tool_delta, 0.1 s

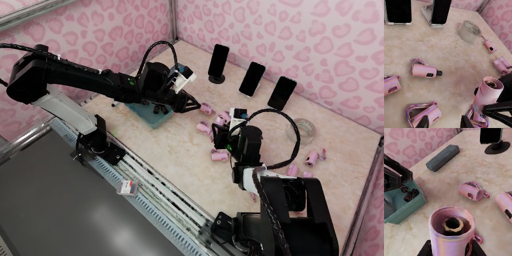R 98 614 445, -39 27 88, 88 39 27, 31. L 15 573 515, 89 45 11, 32 -43 -85, 28. Camera 733, 0 81 58, 100 0 0

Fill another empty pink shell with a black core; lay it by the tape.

R479527475484483507469 L500480486512494483501
